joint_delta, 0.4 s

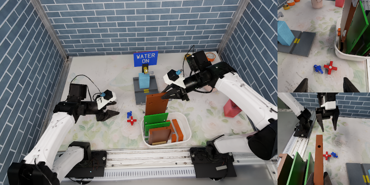R joints 24 73 70 -60 -60 -59, 185 -68 281, -14 88 -45, 99 15 -1, 12. L joints -6 51 36 -40 52 50, 192 151 179, 25 -82 -52, -96 -28 -3, 55. Camera -179 35 836, 57 0 -82, -3 -100 -2

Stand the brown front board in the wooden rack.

R524435397592535565488 L529442547313490570505
